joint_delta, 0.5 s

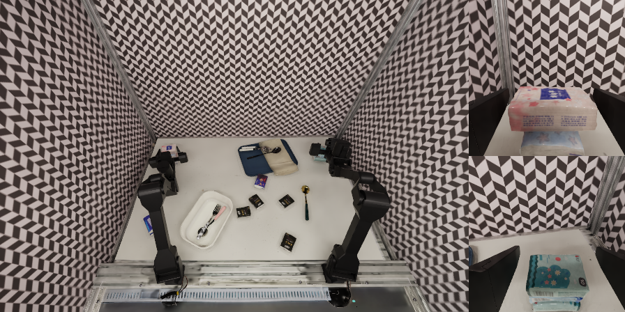R joints -11 117 68 28 0 0, 562 -413 124, 92 -18 -35, -19 -98 -1, 79. L joints 12 135 62 77 0 0, 563 421 106, 98 21 6, 21 -98 0, 86. Camera -110 67 878, 63 0 -78, -1 -100 -1

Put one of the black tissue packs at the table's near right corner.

R500500500500500500501 L501440494446501500493
